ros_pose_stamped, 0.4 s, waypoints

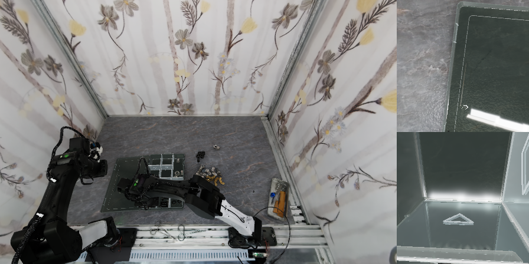R 137 157 34, 7 7 -99, 3 -100 -7, 20. L 238 365 162, 32 5 -95, 16 -99 0, 20. Camera -130 -74 887, 64 0 -77, -1 -100 0
right_pose: {position: {x: 0.1372, y: 0.1570, z: 0.0342}, orientation: {x: -0.999, y: -0.012, z: -0.034, w: 0.037}}
right_gripper: {position: 0.0196}
left_pose: {position: {x: 0.2384, y: 0.3650, z: 0.1620}, orientation: {x: -0.983, y: -0.079, z: -0.164, w: 0.013}}
left_gripper: {position: 0.0203}

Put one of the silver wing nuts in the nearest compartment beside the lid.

right_pose: {position: {x: 0.1418, y: 0.1572, z: 0.0307}, orientation: {x: -0.998, y: -0.012, z: -0.044, w: 0.036}}
right_gripper: {position: 0.0000}
left_pose: {position: {x: 0.2384, y: 0.3651, z: 0.1618}, orientation: {x: -0.983, y: -0.079, z: -0.164, w: 0.013}}
left_gripper: {position: 0.0199}
